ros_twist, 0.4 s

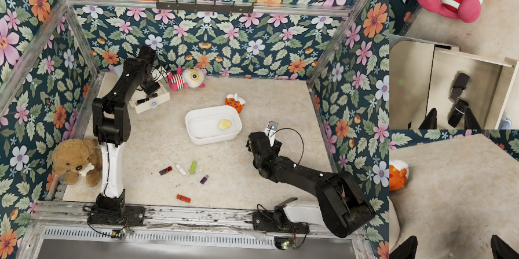R 314 -259 96, 83 -28 -49, -33 -94 -2, 78. L 532 239 134, 42 2 -91, -68 -65 -33, 30. Camera -197 30 944, 54 0 -84, 4 -100 2

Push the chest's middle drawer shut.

right_twist: {linear: {x: -0.072, y: 0.118, z: -0.008}, angular: {x: 0.14, y: 0.30, z: -0.11}}
right_gripper: {position: 0.070}
left_twist: {linear: {x: -0.037, y: -0.008, z: 0.113}, angular: {x: -0.31, y: -0.16, z: 0.64}}
left_gripper: {position: 0.037}
